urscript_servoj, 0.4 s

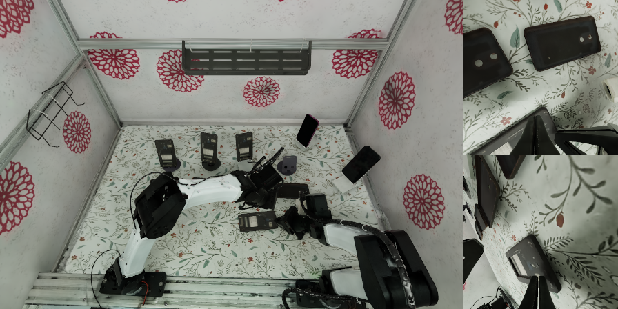R joints 11 76 17 1 -35 55, 227 -162 27, 34 64 -69, -39 -57 -72, 1. L joints -57 123 91 -31 -3 -41, 286 -123 62, 29 -37 -88, -31 -91 28, 1. Camera -148 -35 867, 63 5 -78, 6 -100 -2
servoj([0.1914, 1.3281, 0.2896, 0.0238, -0.6105, 0.9535]) # right
rq_move(254) # right
servoj([-0.9926, 2.1421, 1.5891, -0.5376, -0.0485, -0.7230]) # left
rq_move(252) # left

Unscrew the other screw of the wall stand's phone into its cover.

servoj([0.1565, 1.2609, 0.3466, -0.0417, -0.6492, 0.9207]) # right
rq_move(252) # right
servoj([-0.9181, 2.2357, 1.6157, -0.1712, 0.1464, -0.0682]) # left
rq_move(255) # left
